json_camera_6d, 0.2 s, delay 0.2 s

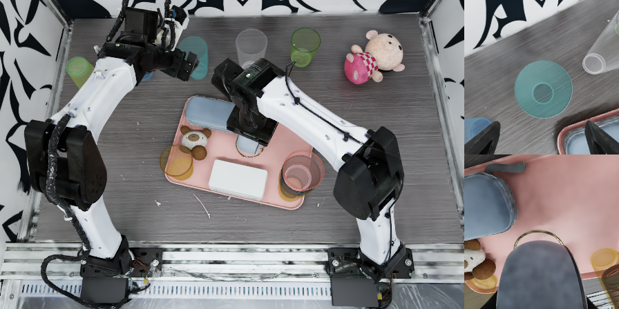R 48 -49 807, 3 31 95, 91 39 -15, 51. L -135 -257 855, 35 -29 89, 86 48 -18, 89. Camera 873, -3 -31 -95
{"right": {"position": [0.048, -0.049, 0.807], "rotation": [0.421, -0.865, 0.272, 0.907, 0.393, -0.154], "gripper": 0.051}, "left": {"position": [-0.135, -0.257, 0.855], "rotation": [0.374, -0.830, -0.414, 0.859, 0.478, -0.182], "gripper": 0.089}}

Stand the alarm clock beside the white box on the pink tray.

{"right": {"position": [0.046, -0.050, 0.819], "rotation": [0.397, -0.883, 0.252, 0.918, 0.378, -0.123], "gripper": 0.045}, "left": {"position": [-0.131, -0.259, 0.869], "rotation": [0.370, -0.829, -0.420, 0.863, 0.474, -0.176], "gripper": 0.090}}
